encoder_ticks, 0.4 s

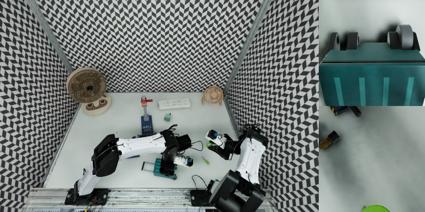R joints -38 67 52 -76 -45 -103, 205 -309 174, 41 56 -72, 88 -47 13, 29. L joints -69 127 106 -69 6 32, 137 -99 78, -11 -4 -99, -98 19 10, 92. Camera -114 -60 871, 64 1 -77, 1 -100 -1
1620,2809,2641,1181,1536,880,29,1265,3493,3251,1257,2118,2409,92

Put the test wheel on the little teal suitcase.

1666,2837,2632,1140,1536,865,16,1265,3493,3251,1257,2118,2409,92
